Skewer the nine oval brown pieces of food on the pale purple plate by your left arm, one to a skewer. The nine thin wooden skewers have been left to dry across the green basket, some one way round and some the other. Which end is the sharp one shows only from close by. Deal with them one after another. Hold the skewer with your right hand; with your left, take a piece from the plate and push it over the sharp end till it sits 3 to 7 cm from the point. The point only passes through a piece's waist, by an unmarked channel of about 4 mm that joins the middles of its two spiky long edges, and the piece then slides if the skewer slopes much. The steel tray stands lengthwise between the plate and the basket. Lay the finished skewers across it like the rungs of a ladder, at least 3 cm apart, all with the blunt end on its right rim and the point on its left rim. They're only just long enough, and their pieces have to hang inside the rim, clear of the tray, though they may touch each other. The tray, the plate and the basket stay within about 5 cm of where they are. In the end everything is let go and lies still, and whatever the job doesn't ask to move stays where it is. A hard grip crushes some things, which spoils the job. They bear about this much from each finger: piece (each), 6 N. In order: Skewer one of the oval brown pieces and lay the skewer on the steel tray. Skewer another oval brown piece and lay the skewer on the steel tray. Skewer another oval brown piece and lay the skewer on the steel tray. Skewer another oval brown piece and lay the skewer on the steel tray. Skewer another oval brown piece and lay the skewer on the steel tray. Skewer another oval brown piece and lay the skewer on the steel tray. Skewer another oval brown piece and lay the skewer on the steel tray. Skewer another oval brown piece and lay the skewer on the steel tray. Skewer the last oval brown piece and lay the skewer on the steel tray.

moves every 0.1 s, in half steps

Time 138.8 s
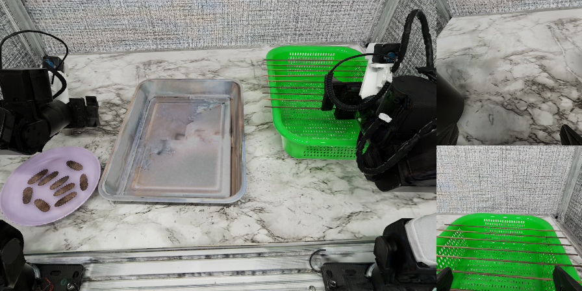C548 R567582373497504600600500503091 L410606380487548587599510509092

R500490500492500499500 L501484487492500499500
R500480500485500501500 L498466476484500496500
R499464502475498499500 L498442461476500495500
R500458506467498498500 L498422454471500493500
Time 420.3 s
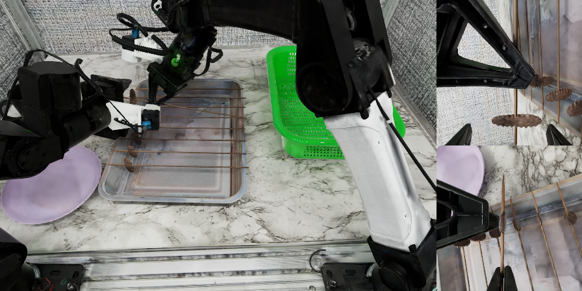C548 R462592363441579485527537589001 L449587366528535590489594467067

L435510435466488511500
L420544434444484517500
L411552436435482518500
L413552435432480517500
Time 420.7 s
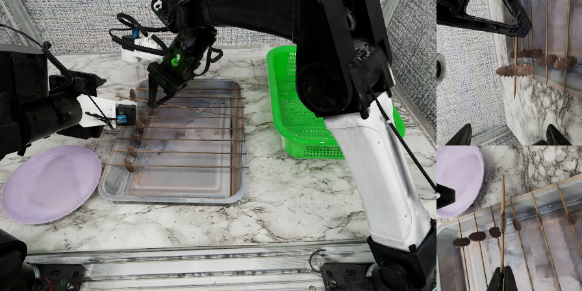C548 R462592363441579485527537589001 L438584359518550585488587452067

L420558429430480514500
L430558426430482510500
L432554425431480506500
L438548427432478504500
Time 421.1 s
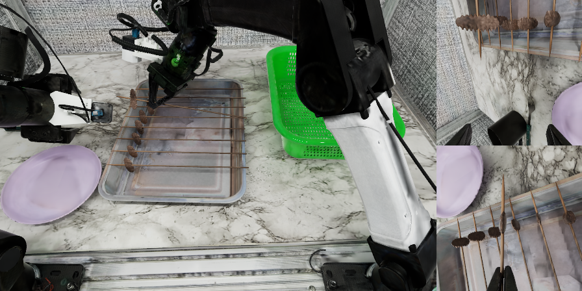C548 R462593363441580485527536589001 L427586352505572570491570429067

L446546428435476501500
L450544430436474499500
L452540430437474497500
R497504480504498500500 L455536432438472496500
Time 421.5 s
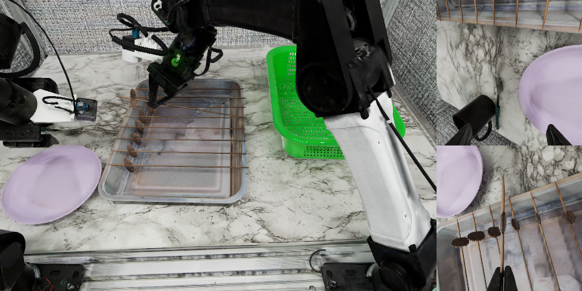C548 R462593363441580486527536589001 L418589345496588548502548412067

R496508460510494497500 L459532433441472493500
R496514430517488496500 L463530433443472491500
R490504413523482496500 L465528433446472490500
R490492430523484500500 L477524442455480489500
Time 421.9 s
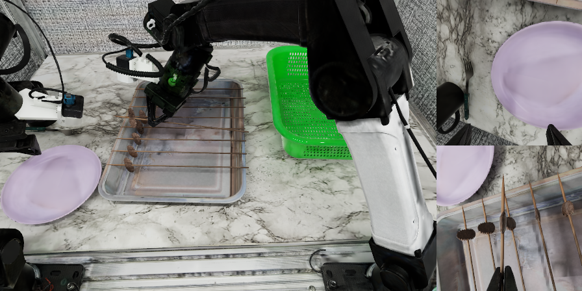C548 R462597352446583486523531592001 L411591339493596526516527405067

R489490438529484502500 L482520446459482489500
R494500438529484502500 L484518447460482487500
R497508435528484500500 L484516451462482488500
R492512426530482501500 L484516451463482486500
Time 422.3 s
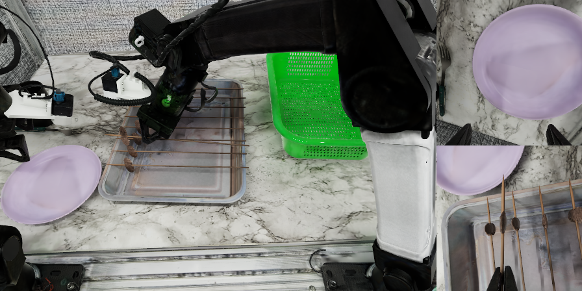C548 R461598341448585491515520597001 L407592335494599512526514404067

R490514426531482503500 L486514452463484486500
R495510447525488503500 L493512457469488486500
R494514459523490502500 L503510465476494489500
R493516467522492504500 L509508469482498491500
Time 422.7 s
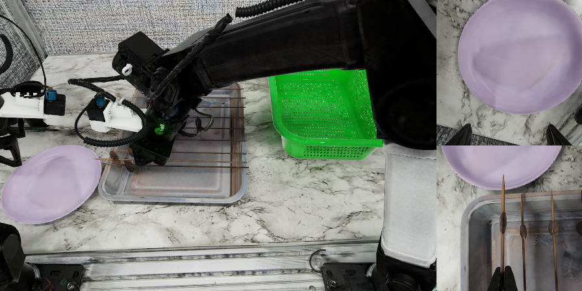C548 R459602330449586495507510599001 L405593333496600503533504406067

R500516477518494503500 L510508474486500492500
R501522479514494503500 L509508476488500493500
R497520490511496504500 L508508478488500493500
R500526494509498505500 L508508479489500494500
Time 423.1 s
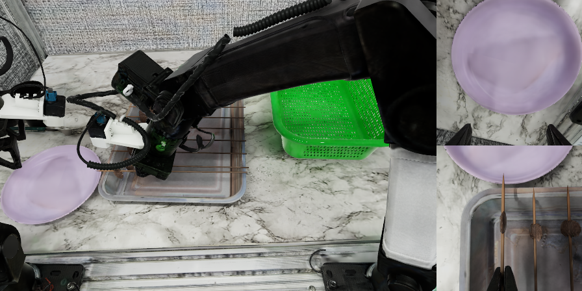C548 R460606328449586499505505600001 L405593331498600500533501406067

R501518492507496505500 L504506484491500496500
R500518494505496504500 L502504490
R500516496 L500504494
R500520494
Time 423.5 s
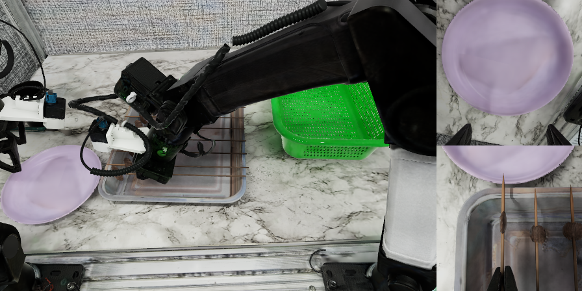C548 R459608328447585500505503600001 L406593330499600497533498406067

R503526493
R505530491
R505534491
R506534489
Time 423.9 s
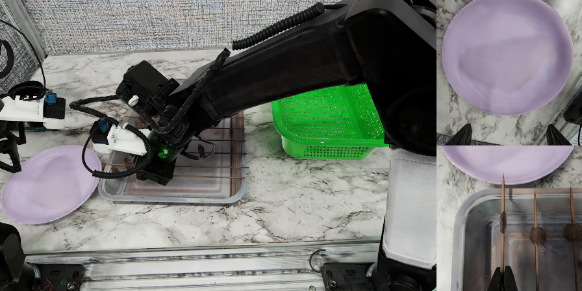C548 R459609328446584501505502600001 L406593330499600497533498406067

R508530490
R508530490
R509530488498498493500
R509530488498498493500
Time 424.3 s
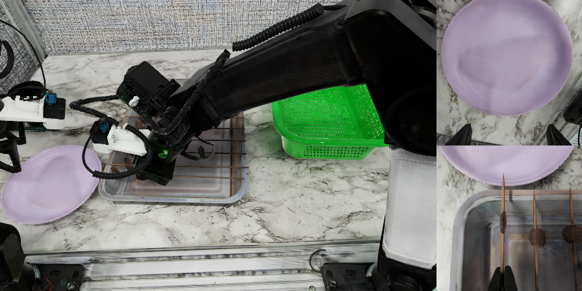C548 R458609328445584501505502600001 L406594330499600497533497406067

R509530488498498493500
R510526491498498493500
R507518494
R503506499
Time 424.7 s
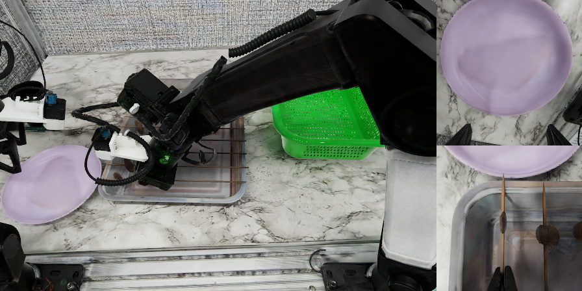C548 R459612327447585500504502600001 L406594330499600497533497406067

R503506499
R503506499
R503506499
R503506497
R503506499
R503506499
R503504499
R503504497
R503504497
R503504497
R503504499
R503504497
R503502499
R503500499
R503500499498500499525
R503500499498500499525
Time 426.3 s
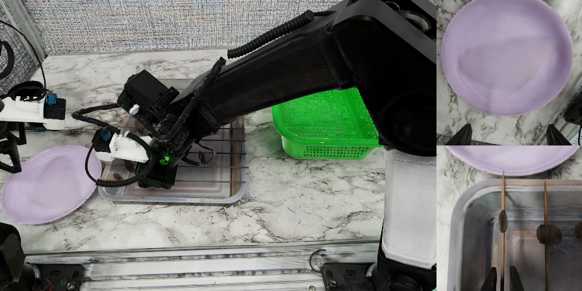C548 R460613327448586500504502600017 L406594330499600497533497406067

R503496499500500500516
R497484503
R492478505503500508500
R492476505503500508500
R489454507506500513500
R489432507508500518500
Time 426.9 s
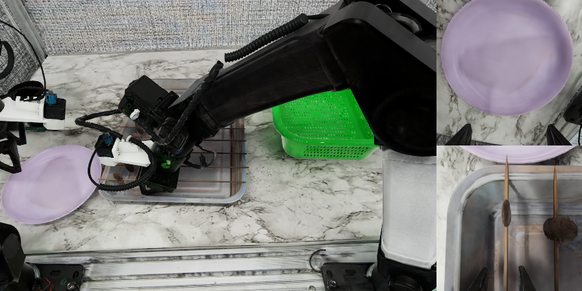C548 R461614326450587499504503600025 L406594330499600497533497406067

R488394508511500528500
R488368508513500533500
R521368517509500527500
R557382524504500517500
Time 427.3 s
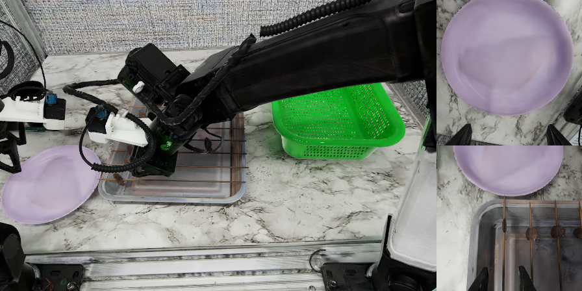C548 R461597327439579505504497600025 L406594330499600497533497406067

R586420526499500504500
R598452524494500493500
R598474513492496488500
R593482508490494488500
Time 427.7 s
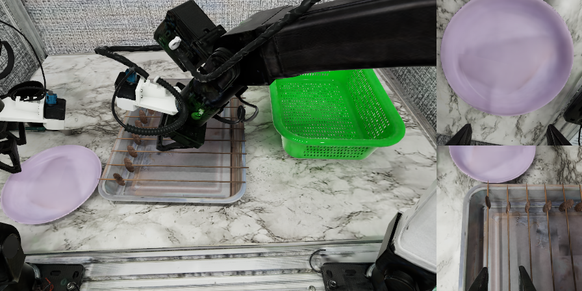C548 R474588333441580506507497600025 L406594330499600497533497406067

R586482505491492490500
R576478503492492493500
R562478500494492493500
R540480496494494498500
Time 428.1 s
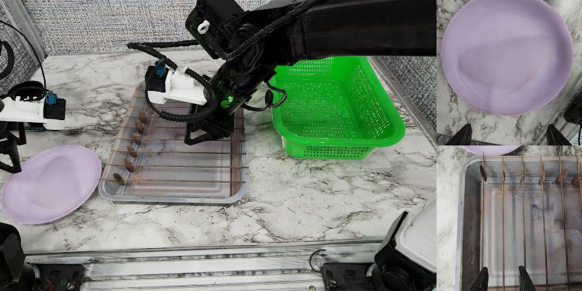C548 R486588335446584503506500600025 L406594330499600497533497406067

R531476497496494500500
R526470499497494503500
R525466503
R519464505500496504500
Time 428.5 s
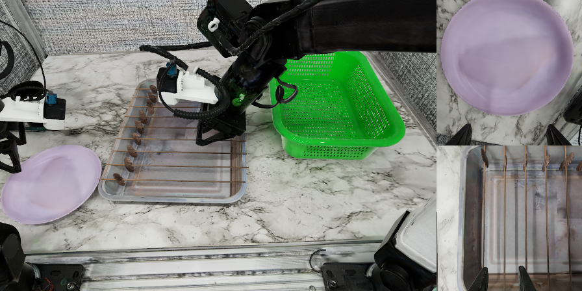C548 R490588335449586500505502600025 L406594330499600497533497406067

R516464504500496504500
R516464504500498506500
R518466505500498506500
R516466504500498506500
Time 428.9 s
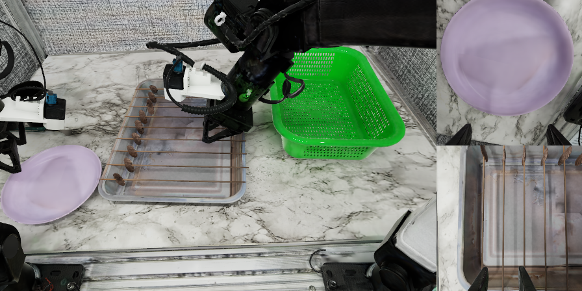C548 R493587336450587500504503600025 L406594330499600497533497406067

R507468503500498506500
R501468503502498507500
R499470502501498509500
R499472502501498509500
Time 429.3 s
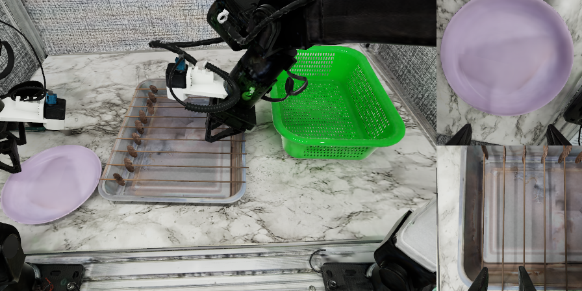C548 R494587336451587499504503600025 L406594330499600497533497406067

R499472502501498509500
R499472502501500509500
R497474503502500507500
R497480501
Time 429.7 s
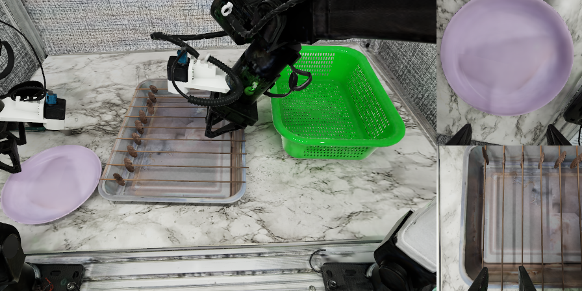C548 R494584336448585500504502600025 L406594330499600497533497406067

R498492499
hold
R500504500
R500504500
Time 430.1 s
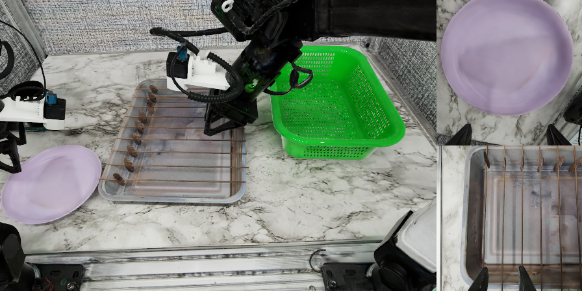C548 R494583336447585500503502600025 L406594330499600497533497406067

hold
hold
hold
hold
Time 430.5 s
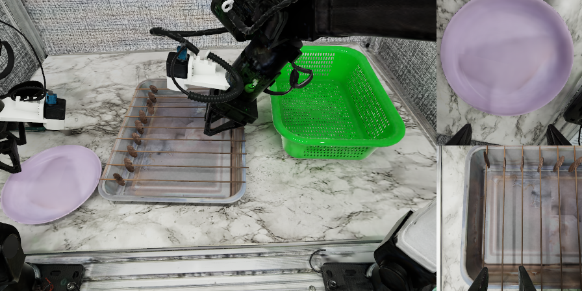C548 R494583336447585500503502600025 L406594330499600497533497406067

hold
hold
hold
hold
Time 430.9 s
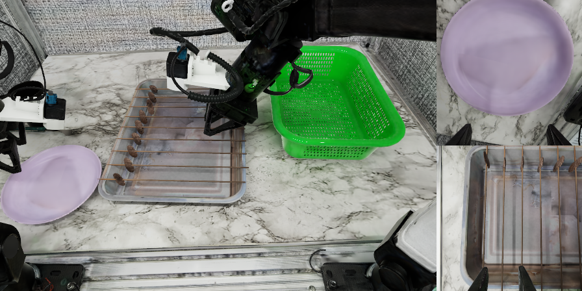C548 R494583336447585500503502600025 L406594330499600497533497406067

hold
hold
hold
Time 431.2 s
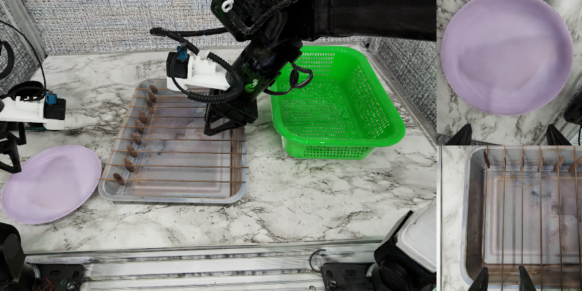C548 R494583336447585500503502600025 L406594330499600497533497406067

hold
hold
hold
hold
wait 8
done
